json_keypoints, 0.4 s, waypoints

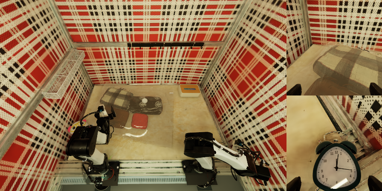R 57 -476 93, 54 -31 -78, -49 -87 0, 91. L 369 334 146, 98 19 -6, 19 -98 6, 92. Camera -119 54 892, 63 -1 -77, -1 -100 0
{"right": {"points": [-8.0, -438.8, 186.1, 84.5, -427.9, 92.2, 29.8, -524.5, 92.8]}, "left": {"points": [251.3, 312.0, 153.1, 379.6, 279.4, 149.2, 358.4, 389.1, 142.1]}}

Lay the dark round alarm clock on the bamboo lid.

{"right": {"points": [-0.3, -442.9, 134.8, 93.5, -434.7, 41.8, 36.7, -530.8, 43.0]}, "left": {"points": [251.3, 312.0, 153.2, 379.6, 279.4, 149.3, 358.4, 389.2, 142.3]}}
